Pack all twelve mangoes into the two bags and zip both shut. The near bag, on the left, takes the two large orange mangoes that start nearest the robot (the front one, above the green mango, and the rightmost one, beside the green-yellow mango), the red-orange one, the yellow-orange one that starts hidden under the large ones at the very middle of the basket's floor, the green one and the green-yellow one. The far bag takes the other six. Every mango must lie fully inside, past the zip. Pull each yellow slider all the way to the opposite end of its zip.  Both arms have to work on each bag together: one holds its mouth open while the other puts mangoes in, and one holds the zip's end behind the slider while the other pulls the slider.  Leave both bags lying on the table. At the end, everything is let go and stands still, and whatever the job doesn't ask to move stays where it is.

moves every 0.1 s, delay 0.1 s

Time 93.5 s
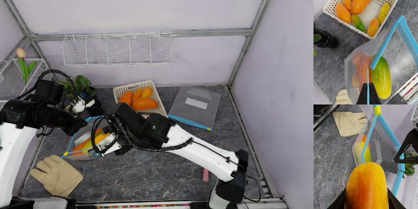C551 R455643325432569524458436564053 L431645343528587541575507434001

R500487499502500505500 L498502502
R500487499502500505500 L498502501
R500486499502500505500 L498501501
R500485499502499505500
R500486499502499505500
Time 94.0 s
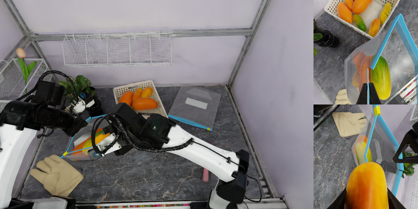C551 R455642325431568525459435564053 L430645343526587542577508436001

R499490499502499503500
R499495500
hold
hold
hold
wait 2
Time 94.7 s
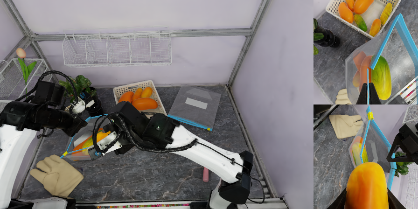C551 R455640325429565525461433563053 L430645343526587543577508436001

hold
hold
hold
hold
R499503500
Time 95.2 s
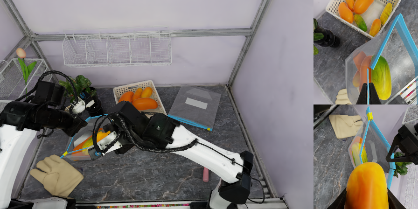C551 R455639325428565526461432562053 L430645343526587543577508436001

R499503499
R499503500
R499496500 L501494499495500494500
R499488500 L501488499490500489500
R500489499 L502488499491501490500
R503495498 L502493497494501493500
R505505498498500497500 L504499492495503496500
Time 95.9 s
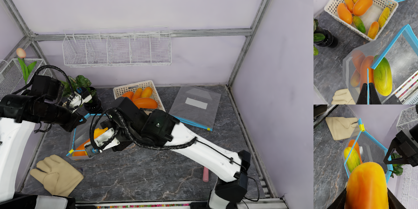C551 R454634325427563526462431562053 L430643345532587538578499437001

R504506498498500497500 L502499493497502497500
R503505498 L500498495498502498500
R502504498 L499498496
R501503499 L498498497
R501502500 L499499498
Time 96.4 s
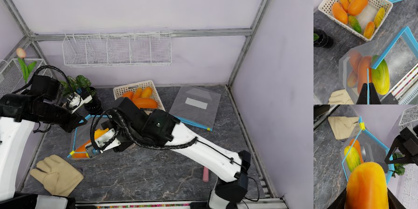C551 R455636325428565525461433562053 L431642343535587536577496436001

hold
hold
hold
hold
hold
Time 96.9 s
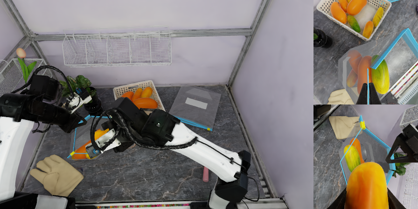C551 R455636325429566525460433563053 L431642343535587535576495435001

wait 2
R492505502502504495500
R485510503504508489500
R479516508505510487500
R481523513505511485500
R486528522504510488500
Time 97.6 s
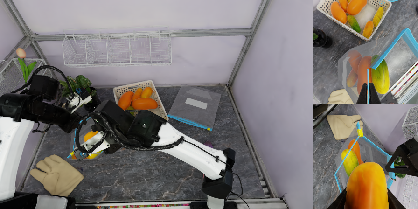C551 R446639324435571528456435562053 L431642343535587535576495435001

R487527527504508492500
R487526529503505495500
R483523531503504498500
R478519533504503501500
R475517531504502502500
